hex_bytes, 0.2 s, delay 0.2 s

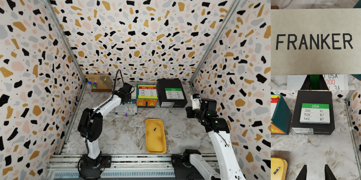R 370 653 372, 0 70 71, 100 -1 1, 30. L -68 768 539, 2 82 57, 100 -1 -2, 12. Camera 905, 1 78 63, 100 -2 0

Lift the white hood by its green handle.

800800800800800800AEA8878057F27FE85980FE52
